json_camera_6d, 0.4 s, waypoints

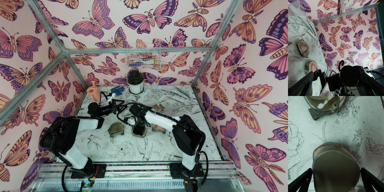R -43 234 760, -23 58 78, 19 -76 62, 95. L -136 58 707, 95 -30 10, -3 -42 -91, 95. Camera 798, -1 -64 -77
{"right": {"position": [-0.043, 0.234, 0.760], "rotation": [-0.954, -0.295, -0.061, 0.195, -0.757, 0.623], "gripper": 0.095}, "left": {"position": [-0.136, 0.058, 0.707], "rotation": [-0.318, -0.855, 0.409, -0.035, -0.420, -0.907], "gripper": 0.095}}

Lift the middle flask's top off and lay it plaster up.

{"right": {"position": [-0.044, 0.232, 0.758], "rotation": [-0.953, -0.297, -0.064, 0.195, -0.759, 0.622], "gripper": 0.060}, "left": {"position": [-0.136, 0.058, 0.707], "rotation": [-0.317, -0.855, 0.410, -0.035, -0.421, -0.906], "gripper": 0.095}}
